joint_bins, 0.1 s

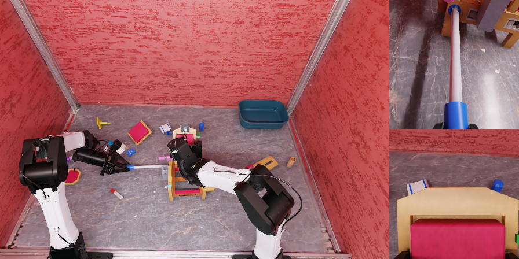R joints 45 105 63 9 34 21, 415 -29 133, 89 8 -45, 9 -100 1, 70. L joints 9 124 78 -67 61 99, 338 208 56, -5 -89 -45, -97 -7 25, 18. Camera -117 -55 872, 63 -1 -78, 1 -100 2

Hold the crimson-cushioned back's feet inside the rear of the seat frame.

128 128 128 128 128 128 170 129 130 127 129 130 129 8
